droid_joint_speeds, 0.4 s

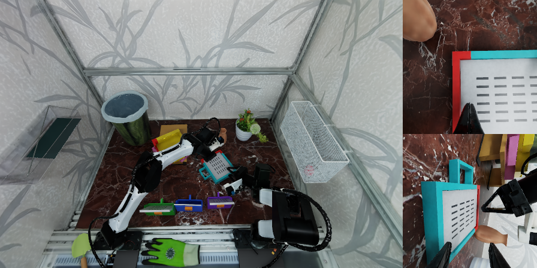R joints -6 79 15 27 -47 -111, 293 -212 83, 62 67 -41, 37 22 90, 42. L joints -44 141 121 -41 8 14, 412 -122 59, 25 -43 -87, -87 -50 0, 0. Camera -116 -58 893, 64 -1 -77, -1 -100 0

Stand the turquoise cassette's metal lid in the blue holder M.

[0.00, 0.00, -0.01, 0.00, -0.01, 0.00, 0.54, -0.01, 0.06, -0.04, 0.11, 0.00, -0.01, 1.00]
